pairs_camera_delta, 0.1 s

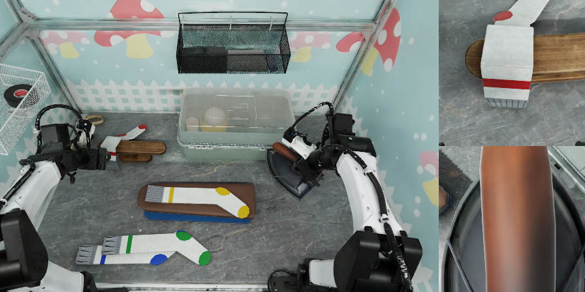R 242 59 803, -28 21 94, 71 -61 35, 27. L -411 32 868, 5 -5 100, 100 9 -5, 83. Camera 871, 2 -61 -79

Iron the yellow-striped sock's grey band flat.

R: position x=-59 y=+32 z=-7 rotation rx=-5.2 ry=-10.7 rz=-6.9 grip=-27 | L: position x=+0 y=+0 z=+0 rotation rx=+0.1 ry=+0.0 rz=+0.0 grip=+1
